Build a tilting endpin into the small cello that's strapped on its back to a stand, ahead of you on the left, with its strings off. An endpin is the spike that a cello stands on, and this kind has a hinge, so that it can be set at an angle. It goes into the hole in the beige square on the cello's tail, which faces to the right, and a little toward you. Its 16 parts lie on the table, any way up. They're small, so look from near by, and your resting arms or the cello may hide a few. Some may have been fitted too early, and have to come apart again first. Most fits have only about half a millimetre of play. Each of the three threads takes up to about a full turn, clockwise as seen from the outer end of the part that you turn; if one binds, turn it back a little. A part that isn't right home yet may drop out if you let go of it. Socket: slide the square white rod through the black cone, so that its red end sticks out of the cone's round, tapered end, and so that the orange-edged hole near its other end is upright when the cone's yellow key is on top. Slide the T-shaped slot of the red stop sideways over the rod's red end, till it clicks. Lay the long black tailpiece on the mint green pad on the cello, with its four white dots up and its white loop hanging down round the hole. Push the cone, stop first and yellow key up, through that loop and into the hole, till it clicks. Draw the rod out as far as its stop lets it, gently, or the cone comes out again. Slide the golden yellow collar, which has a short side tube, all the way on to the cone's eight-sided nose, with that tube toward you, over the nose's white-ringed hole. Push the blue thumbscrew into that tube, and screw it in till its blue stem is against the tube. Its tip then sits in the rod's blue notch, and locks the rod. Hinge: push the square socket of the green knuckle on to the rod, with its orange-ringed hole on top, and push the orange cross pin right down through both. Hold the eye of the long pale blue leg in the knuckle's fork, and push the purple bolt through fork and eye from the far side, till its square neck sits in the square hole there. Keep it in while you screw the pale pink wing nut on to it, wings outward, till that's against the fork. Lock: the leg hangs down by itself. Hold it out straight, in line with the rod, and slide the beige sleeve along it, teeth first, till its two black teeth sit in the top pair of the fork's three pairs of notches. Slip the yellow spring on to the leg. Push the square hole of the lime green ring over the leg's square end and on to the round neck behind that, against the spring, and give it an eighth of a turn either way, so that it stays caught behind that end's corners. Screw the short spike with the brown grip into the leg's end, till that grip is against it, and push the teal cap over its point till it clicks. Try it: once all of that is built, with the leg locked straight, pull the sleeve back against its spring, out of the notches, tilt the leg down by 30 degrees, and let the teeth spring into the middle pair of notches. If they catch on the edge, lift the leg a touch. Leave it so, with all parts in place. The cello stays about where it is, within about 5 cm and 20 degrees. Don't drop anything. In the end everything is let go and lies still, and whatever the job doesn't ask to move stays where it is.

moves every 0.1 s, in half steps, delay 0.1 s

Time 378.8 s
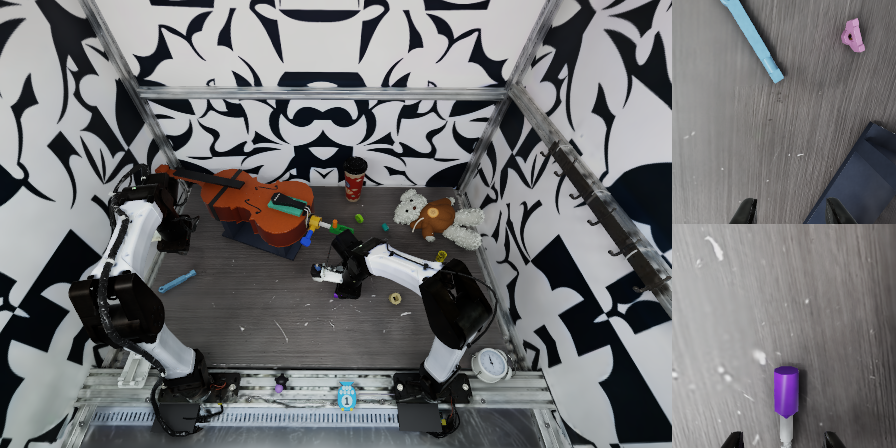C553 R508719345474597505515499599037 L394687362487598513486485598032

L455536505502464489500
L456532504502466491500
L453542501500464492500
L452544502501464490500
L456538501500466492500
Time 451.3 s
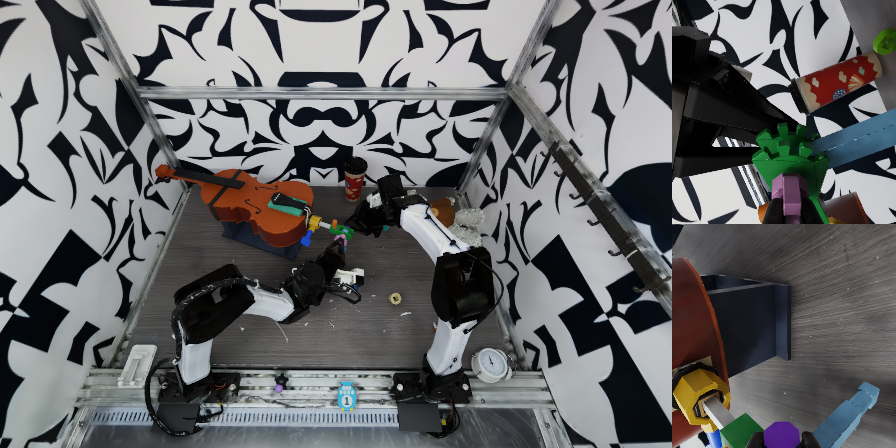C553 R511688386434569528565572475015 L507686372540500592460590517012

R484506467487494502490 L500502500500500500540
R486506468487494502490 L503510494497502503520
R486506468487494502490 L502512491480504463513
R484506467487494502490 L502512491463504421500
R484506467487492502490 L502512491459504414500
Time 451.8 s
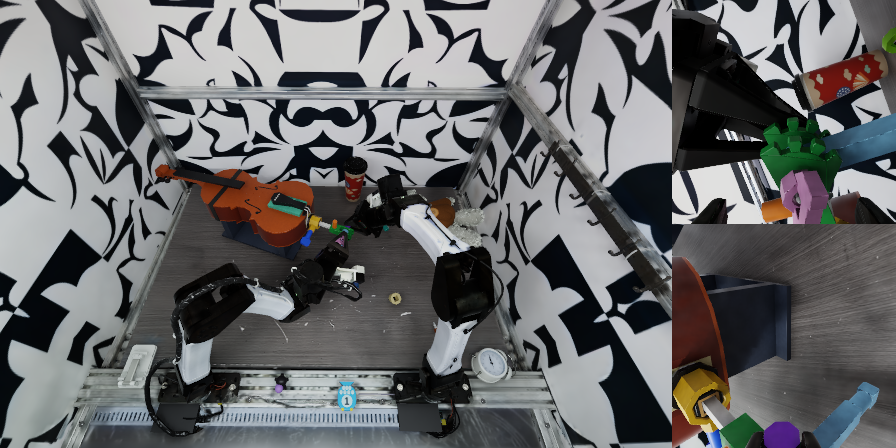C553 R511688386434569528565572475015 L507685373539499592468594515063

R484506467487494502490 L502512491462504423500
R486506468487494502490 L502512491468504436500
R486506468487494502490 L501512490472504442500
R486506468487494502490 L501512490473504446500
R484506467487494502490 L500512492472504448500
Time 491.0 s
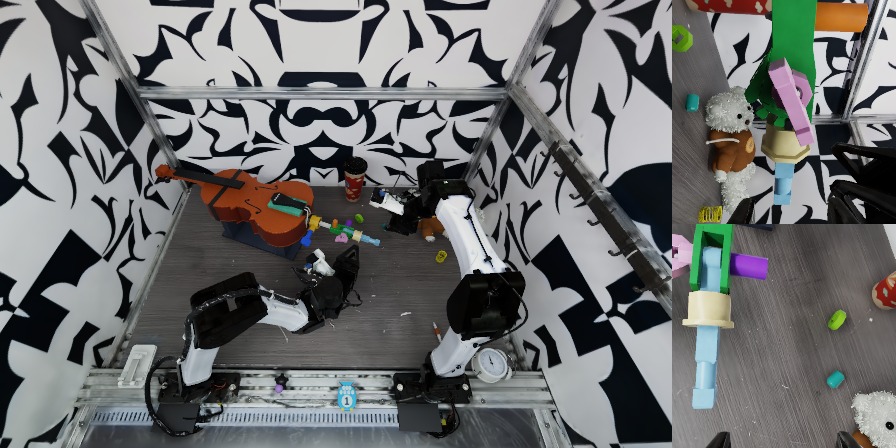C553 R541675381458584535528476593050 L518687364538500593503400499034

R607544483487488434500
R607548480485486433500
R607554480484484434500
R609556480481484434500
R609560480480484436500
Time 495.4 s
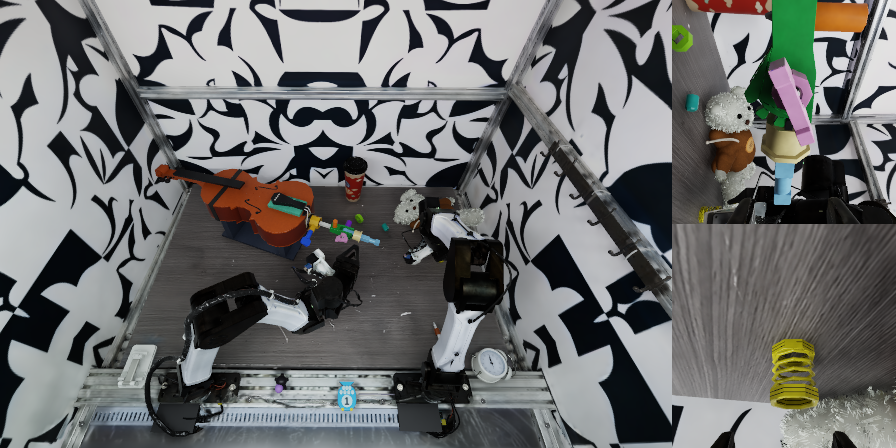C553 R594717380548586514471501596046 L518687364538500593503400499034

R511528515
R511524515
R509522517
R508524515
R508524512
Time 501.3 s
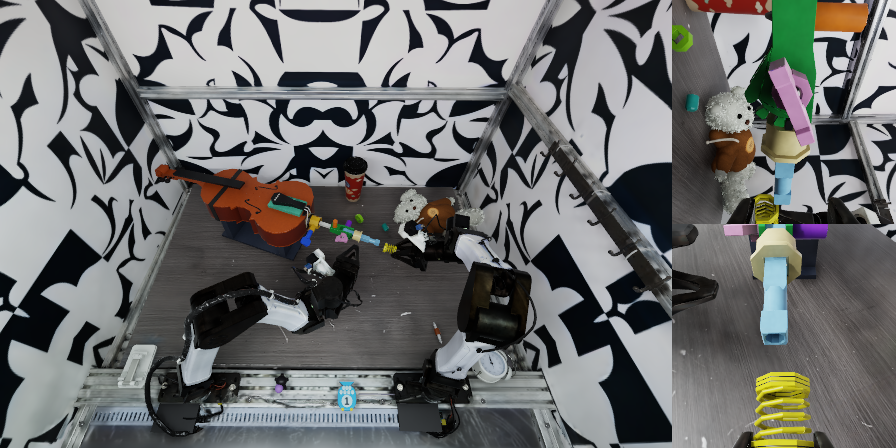C553 R546695367417547529533501594026 L518687364538500593503400499034

R488468495507498507490
R490472496507498507490
R493484496504498504490
R497496497
hold
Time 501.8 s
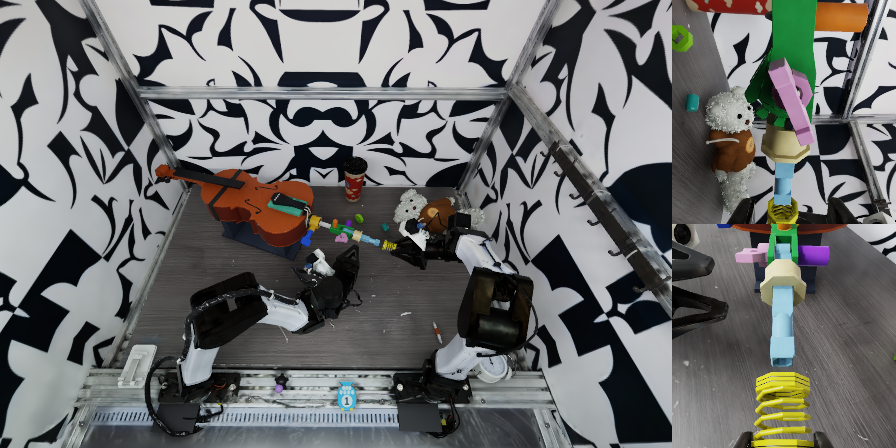C553 R544691367415544530533499594026 L518687364538500593503400499034

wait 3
R499504501
R494504503503502500490
R490502505
R490500505
R493492510
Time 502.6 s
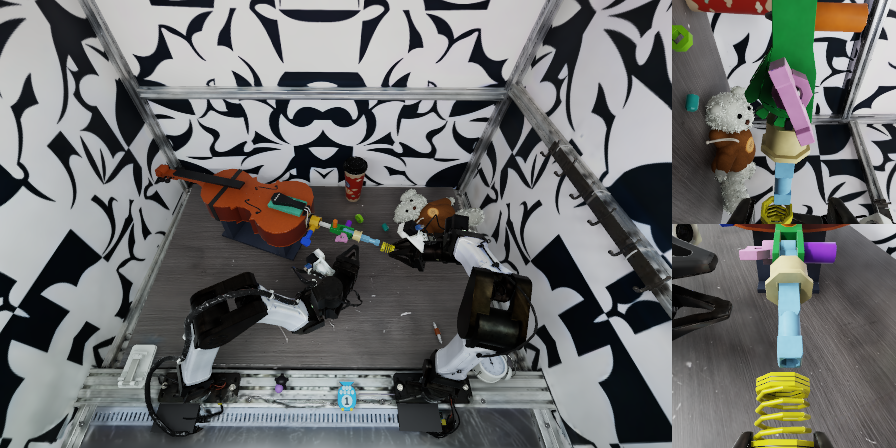C553 R543692366415543529532500595026 L518687364538500593503400499034

R495490512
R496494507
R497494506
R499496504
R502496504
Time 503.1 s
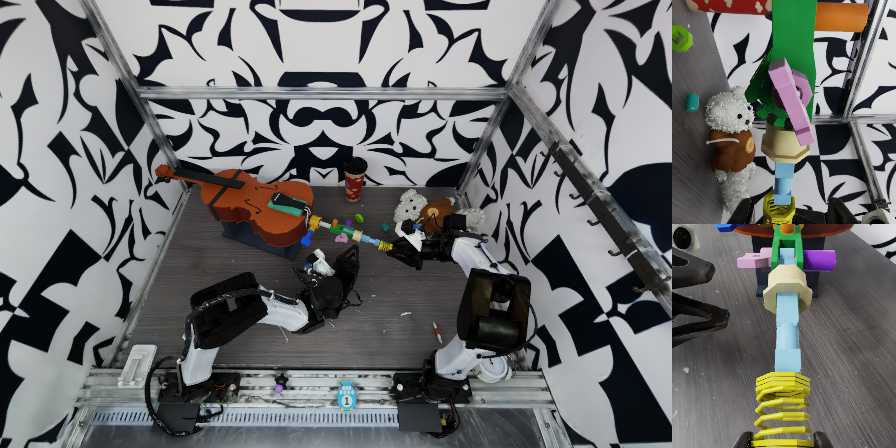C553 R542691367415543530533499595026 L518687364538500593503400499034

R502496504
R502496504
R502496504
R503496503
hold
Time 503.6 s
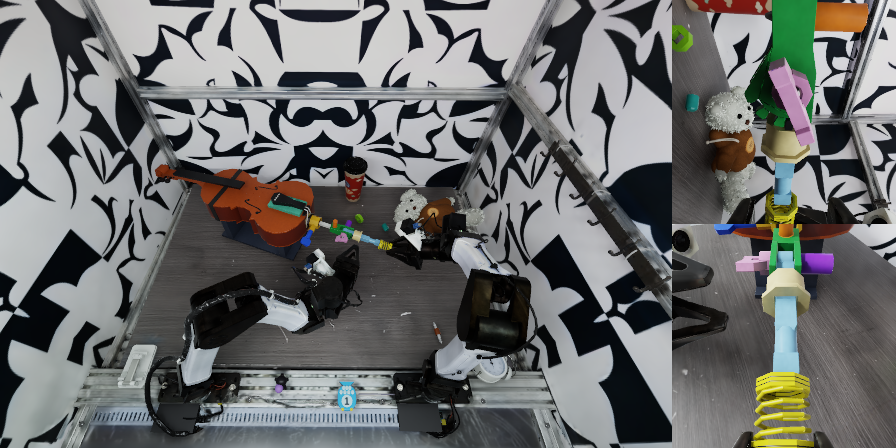C553 R541691367415542530533499594026 L518687364538500593503400499034

hold
R503502503
R503502503
R503502503
hold
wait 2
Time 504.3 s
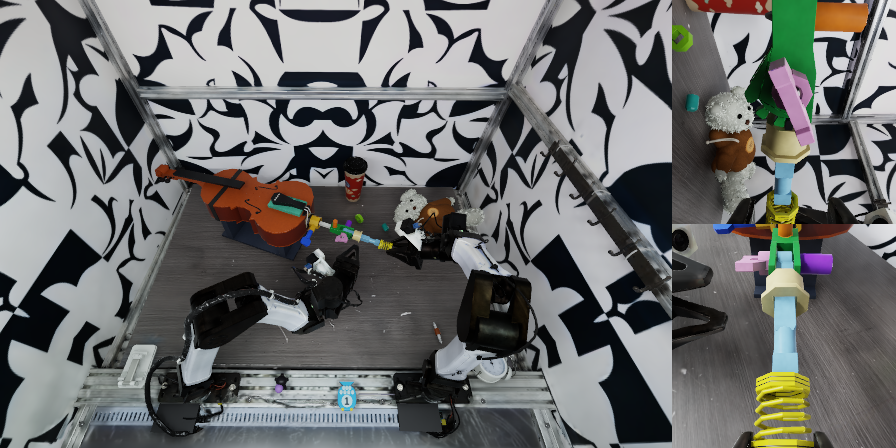C553 R542691367415543531533498594026 L518687364538500593503400499034

hold
hold
R501500501499500499490
R501500501498500496490
hold
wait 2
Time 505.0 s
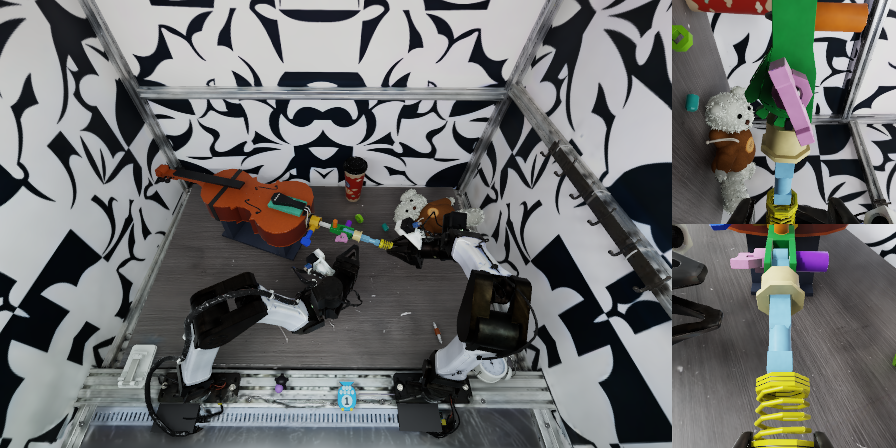C553 R542691368416544531534497594026 L518687364538500593503400499034

hold
hold
hold
hold
hold
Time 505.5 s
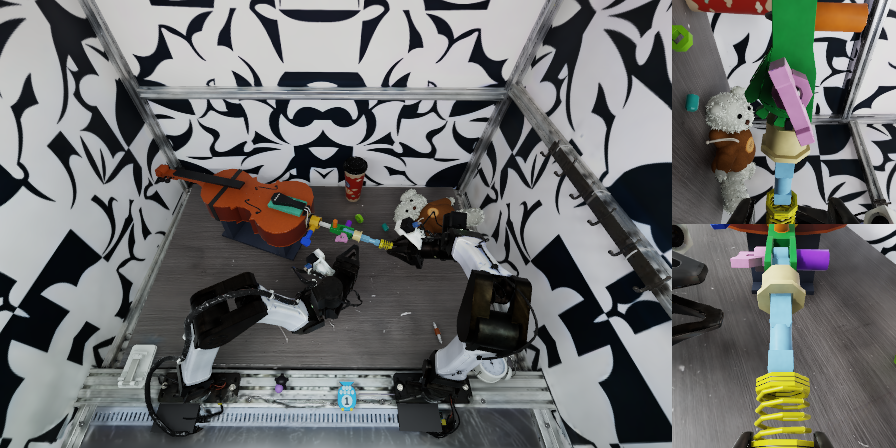C553 R542691368416545531534498594026 L518687364538500593503400499034

R497500500
hold
R497500500
R497500500
R496500502
R496500502
R494500503
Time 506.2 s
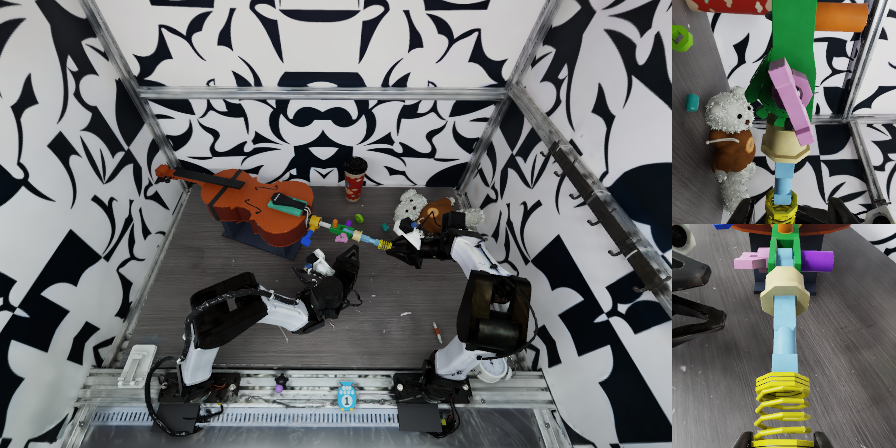C553 R541691368416545530533498594026 L518687364538500593503400499034

R490498505
R486496506
R486496506500500503490
R488496508
R488496508
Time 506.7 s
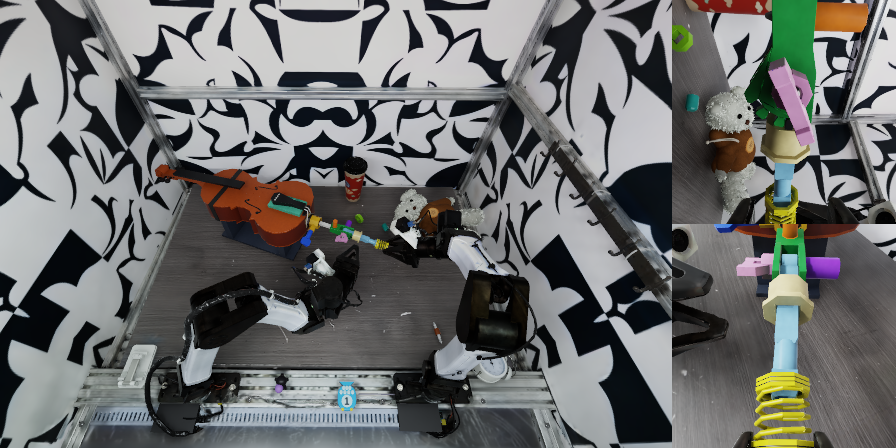C553 R539691368416545529532498595026 L518687364538500593503400499034

R488498508
R486498509
R486498509
R490500508
R488500508
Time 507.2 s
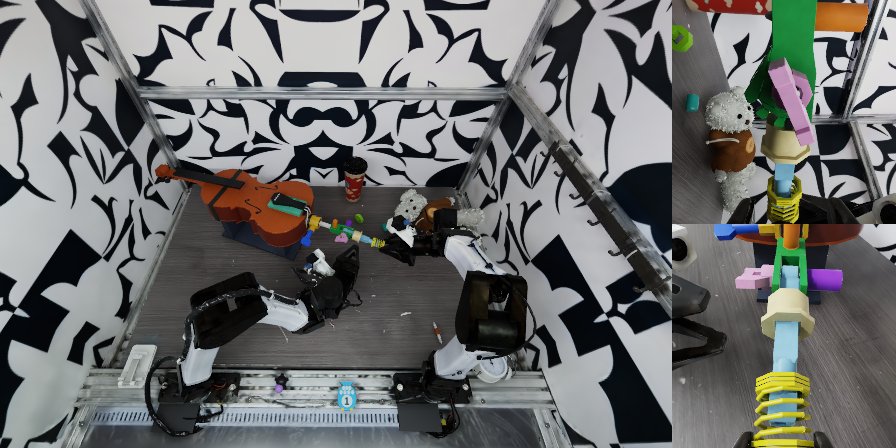C553 R536690369415545529531498595026 L518687364538500593503400499034

R488500508
R489500506
R489500506
R488502508
R489502506
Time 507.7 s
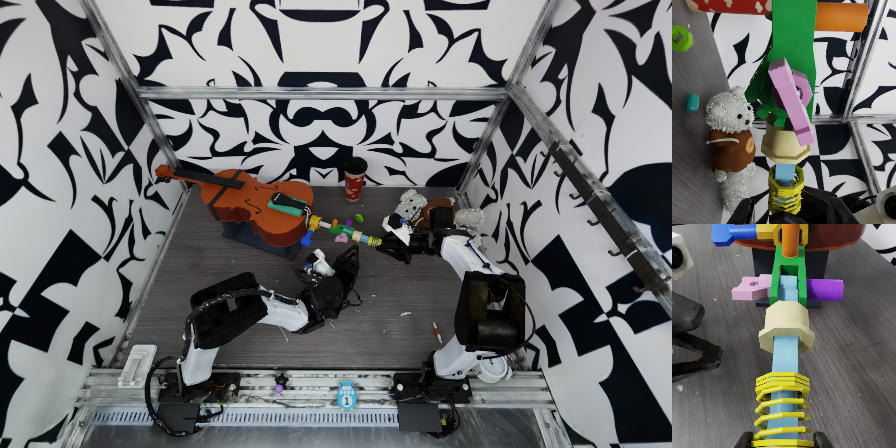C553 R534690370415545529531498595026 L518687364538500593503400499034

R486502506
R486502506
R488502505
R488502505
R486502506
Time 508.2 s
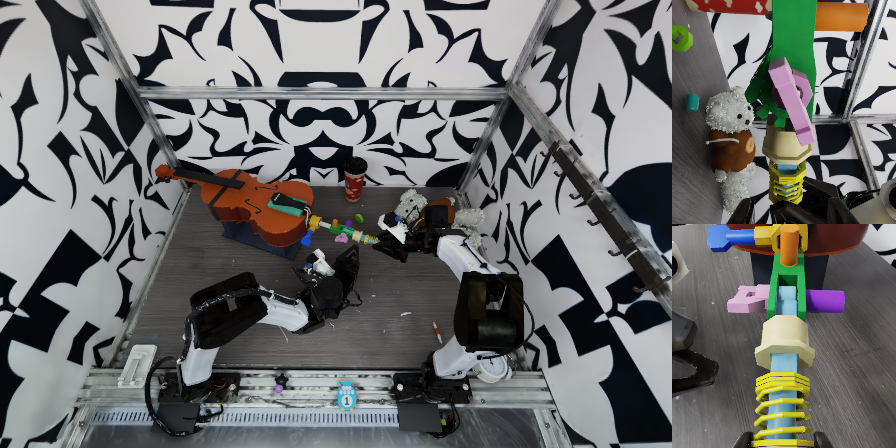C553 R531689371416545529531498595026 L518687364538500593503400499034

R488502505
R488502505
R486502506
R489504506
R493504505
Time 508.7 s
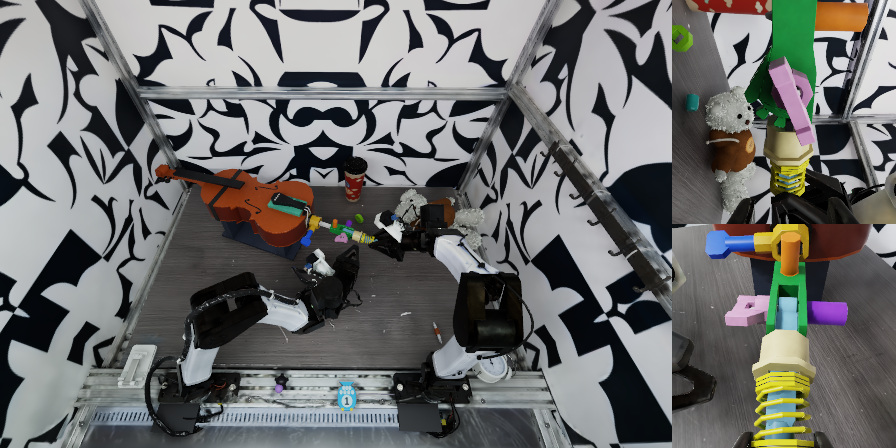C553 R528689372415545529531498595026 L518687364538500593503400499034

R500506506
R502506504
R504506504499504501490
R504506504
R503508503
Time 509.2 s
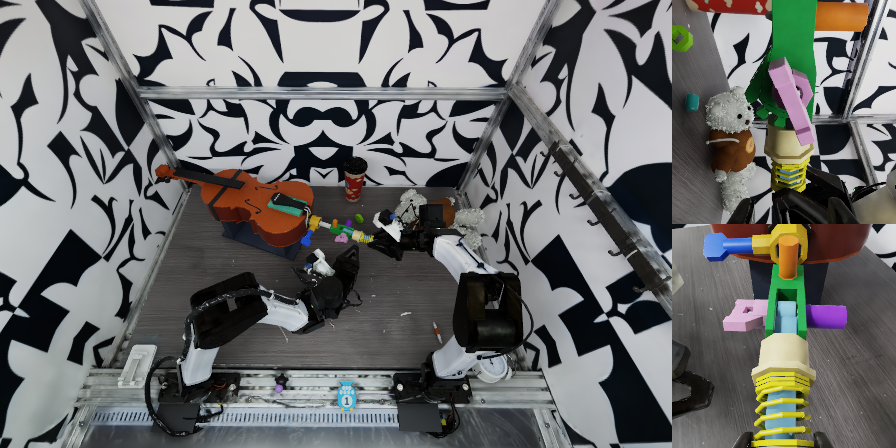C553 R528689372416545529532498595027 L518687364538500593503400499034

R503508503
R501508501
R501506501
R501504501
hold
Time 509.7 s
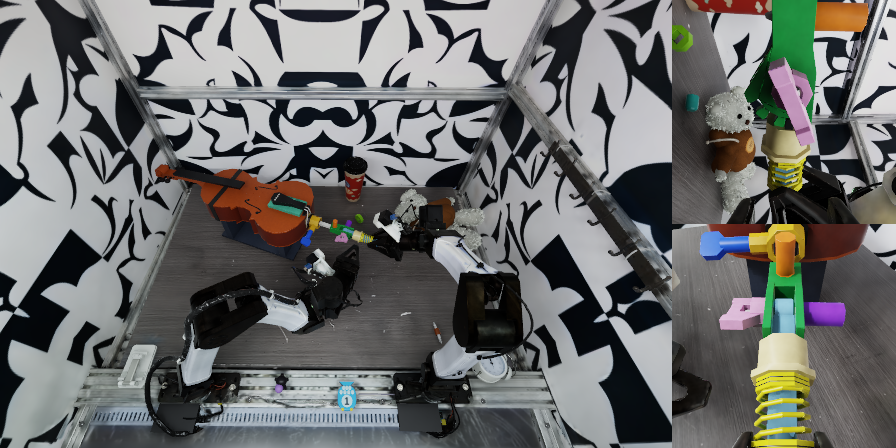C553 R528689373416545530533498594027 L518687364538500593503400499034

hold
hold
hold
R501502499500500500519
R501502499500500500519
R501502499500500500517
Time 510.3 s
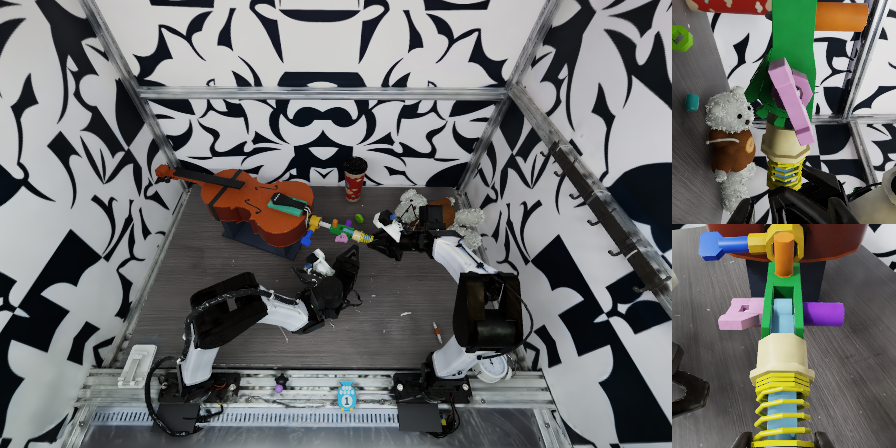C553 R528690373416545530533498594035 L518687364538500593503400499034

hold
hold
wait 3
R524486492
R549474482
R566462484497502497500
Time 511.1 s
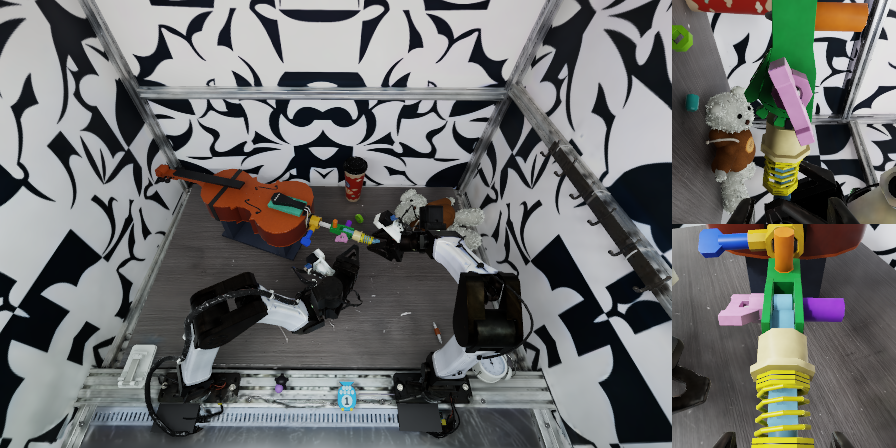C553 R530690372416545531534499594044 L518687364538500593503400499034

R563446487498500496500
R537442512492498490487
R520454532482500484487
R504480555472508477493
R496506564463516472500
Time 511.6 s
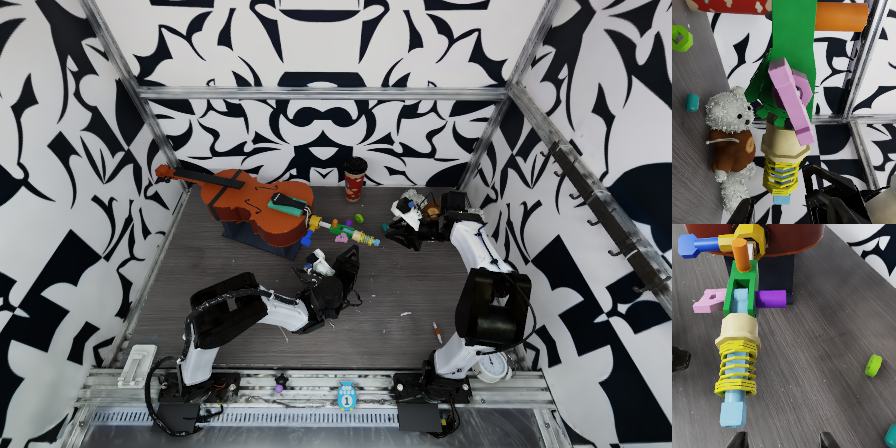C553 R541681378421551534538498592032 L518687364538500593503400499034

R492518544466516478500
R494526548468520476500
R496530555469526475500
R494524554475524477500
R490534556478526477500
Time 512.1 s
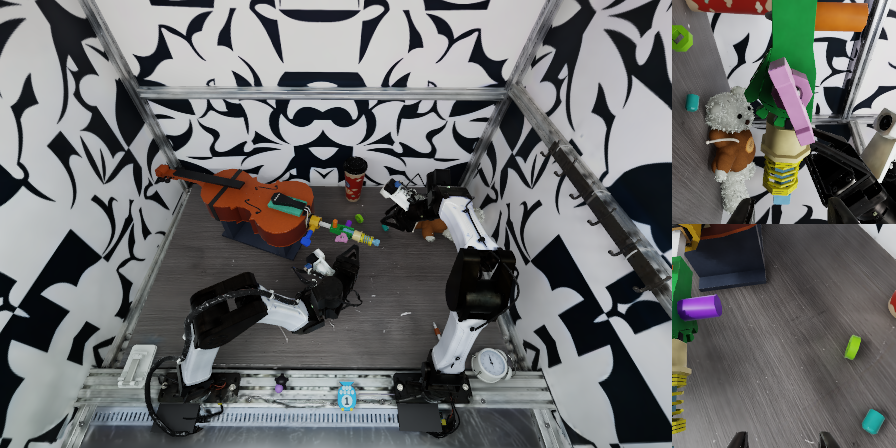C553 R539684391432566531546506588032 L518687364538500593503400499034

R492542557479530476500
R492542560480528477500
R489550563483530477500
R489554563486530477500
R489558563489532477500
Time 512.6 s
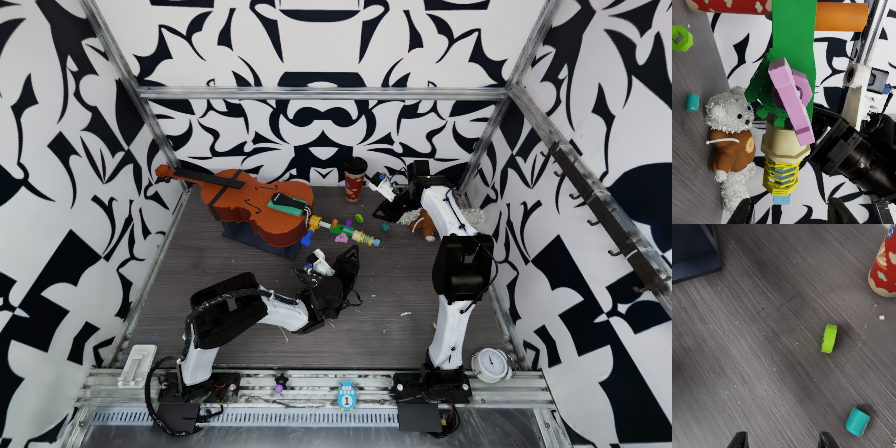C553 R535692402446578532559508580032 L518687364538500593503400499034

R486562566493532478500
R485560565498530482500
R488554562502528483500
R489538554504522487500
R491528546507516490500
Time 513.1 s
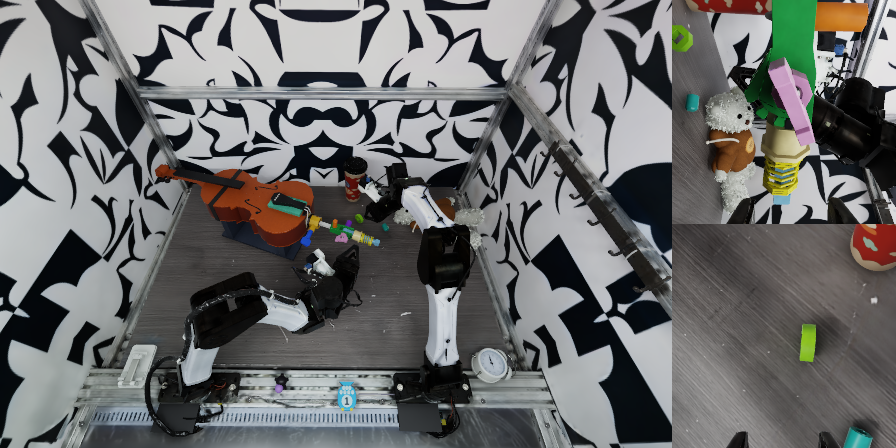C553 R531706411461586533571506570032 L518687364538500593503400499034

R491520540507512493500
R492520533507508495500
R492518530506506497500
R490516526506506497500
R491514525506504497500
